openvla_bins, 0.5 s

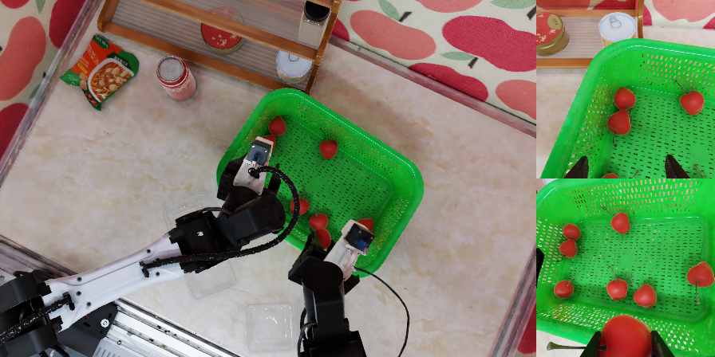R 96 115 790, 7 -57 82, 86 45 25, 37. L -14 -28 833, 28 -66 69, 94 35 -5, 56. Camera 966, 0 -10 -100

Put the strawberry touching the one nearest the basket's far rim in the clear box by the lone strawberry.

109 179 130 96 117 136 93 182 134 144 111 123 136 149
